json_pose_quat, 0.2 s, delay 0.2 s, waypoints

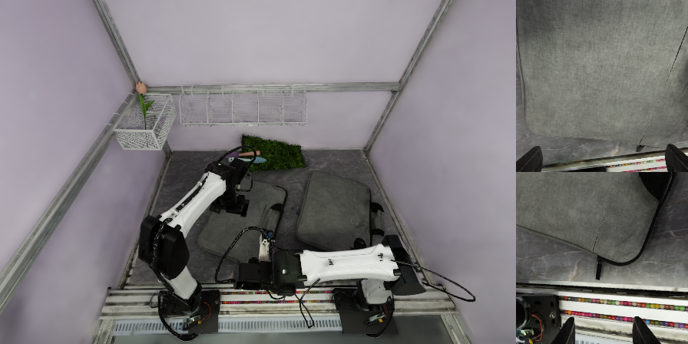R 72 68 161, 39 24 -89, -3 -96 -28, 40. L 271 166 161, 2 0 -100, -20 -98 -1, 88. Camera -119 72 875, 64 -1 -77, -2 -100 0
{"right": {"position": [0.072, 0.068, 0.161], "rotation": [0.133, -0.971, 0.043, -0.194], "gripper": 0.040}, "left": {"position": [0.271, 0.166, 0.161], "rotation": [0.002, -0.995, 0.098, -0.012], "gripper": 0.088}}

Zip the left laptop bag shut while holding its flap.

{"right": {"position": [0.072, 0.057, 0.157], "rotation": [0.108, -0.974, 0.039, -0.195]}, "left": {"position": [0.272, 0.165, 0.161], "rotation": [0.002, -0.995, 0.097, -0.005]}}
